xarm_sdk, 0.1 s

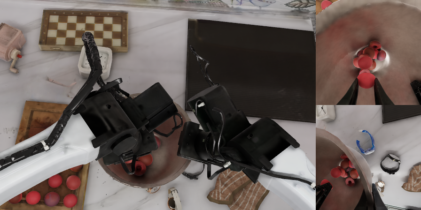R 232 -138 160, 30 26 -92, -18 -93 -32, 8. L 230 -21 161, 19 -15 -97, 26 -95 19, 28. Camera -4 -7 863, 42 -9 -90, -4 -100 8
right.set_servo_cartesian([231.9, -137.5, 159.7, -160.8, -13.7, -15.6])
right.set_gripper_position(66)
left.set_servo_cartesian([230.3, -21.4, 160.5, 168.7, -8.4, 17.0])
left.set_gripper_position(234)

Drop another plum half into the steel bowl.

right.set_servo_cartesian([232.0, -137.4, 159.9, -160.8, -13.7, -15.6])
right.set_gripper_position(0)
left.set_gripper_position(396)
